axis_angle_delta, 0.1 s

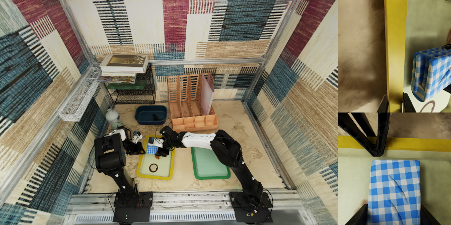R 276 196 27, 6 65 -75, 100 -8 1, 59. L 258 291 24, 5 -50 -86, -9 -86 50, 15. Camera -160 91 882, 66 3 -75, 1 -100 -3

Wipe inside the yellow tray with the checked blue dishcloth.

right position: 3.1 -1.7 -2.6; rotation: -0.90 0.37 -0.22 3.8; gripper: 1.9
left position: 0.0 0.0 0.0; gripper: 0.0
